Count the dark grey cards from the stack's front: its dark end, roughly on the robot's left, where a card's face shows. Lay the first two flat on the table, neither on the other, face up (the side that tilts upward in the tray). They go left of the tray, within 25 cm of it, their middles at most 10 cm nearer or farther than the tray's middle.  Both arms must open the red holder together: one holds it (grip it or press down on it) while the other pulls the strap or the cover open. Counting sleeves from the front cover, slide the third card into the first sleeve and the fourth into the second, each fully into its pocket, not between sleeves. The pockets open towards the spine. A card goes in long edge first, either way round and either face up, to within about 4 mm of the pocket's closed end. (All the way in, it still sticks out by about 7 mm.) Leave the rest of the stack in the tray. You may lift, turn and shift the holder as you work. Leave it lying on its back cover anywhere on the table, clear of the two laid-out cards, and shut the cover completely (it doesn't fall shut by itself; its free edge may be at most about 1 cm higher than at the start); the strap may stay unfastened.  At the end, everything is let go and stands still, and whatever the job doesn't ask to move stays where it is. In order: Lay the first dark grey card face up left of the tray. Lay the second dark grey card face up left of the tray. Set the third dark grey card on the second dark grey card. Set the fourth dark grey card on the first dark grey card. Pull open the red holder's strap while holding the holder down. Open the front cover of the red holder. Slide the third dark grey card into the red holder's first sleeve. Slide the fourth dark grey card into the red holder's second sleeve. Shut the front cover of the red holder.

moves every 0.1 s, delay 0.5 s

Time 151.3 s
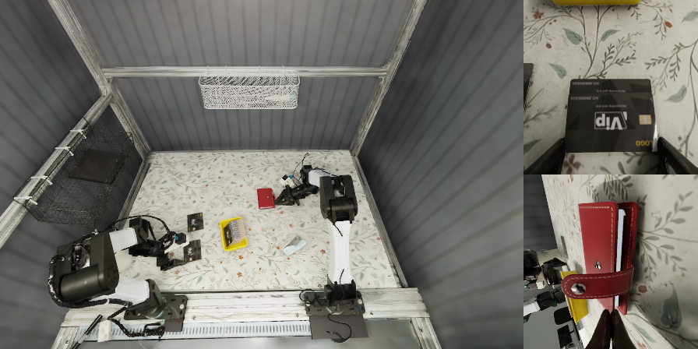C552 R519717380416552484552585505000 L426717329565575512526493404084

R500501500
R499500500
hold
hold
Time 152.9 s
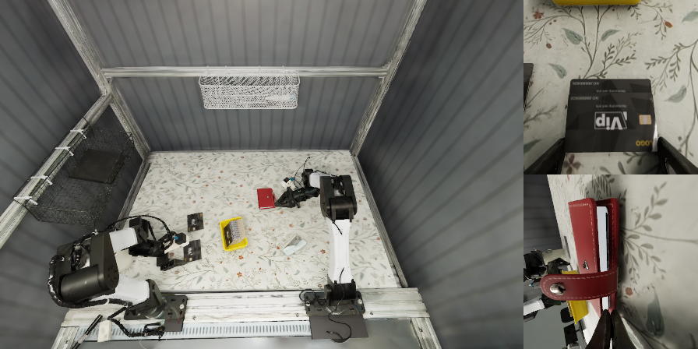C552 R519719379414548483548588503000 L426717329565575512526493404084

R497499500
R496499500
R496500501
R495500500501501500500
R494499499
R494498499
R494498500
R494498499
R495498499
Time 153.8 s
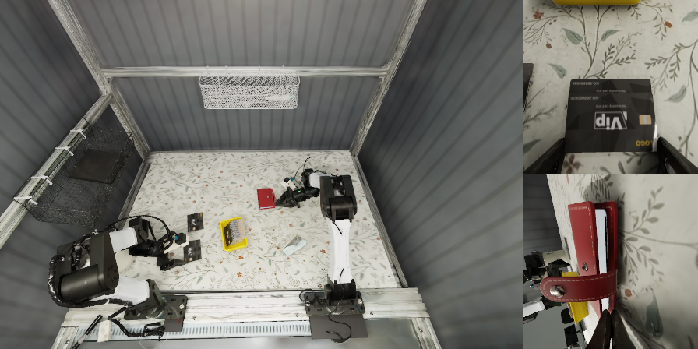C552 R518720380414548484548588502000 L426717329565575512526493404084

R497498499
R498498498
R498499498
R498499498
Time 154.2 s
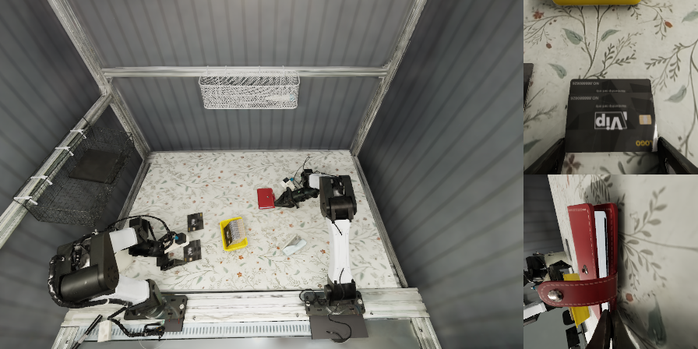C552 R517720380413547485547588501000 L426717329565575512526493404084

R498499499
hold
hold
R502499501
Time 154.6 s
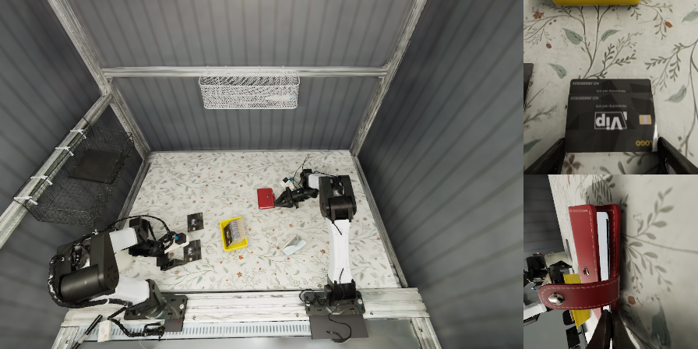C552 R517720380413547485547588501000 L426717329565575512526493404084

R502499501
R502499501
R502498502
R501498502
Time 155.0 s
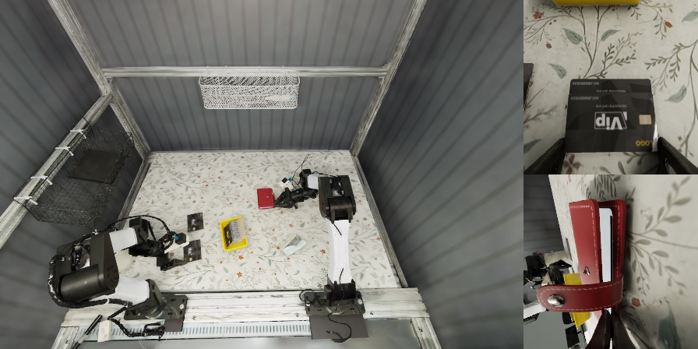C552 R516720379413547484547588502000 L426717329565575512526493404084

R501498501 L499502499
R501499501
hold
hold
hold
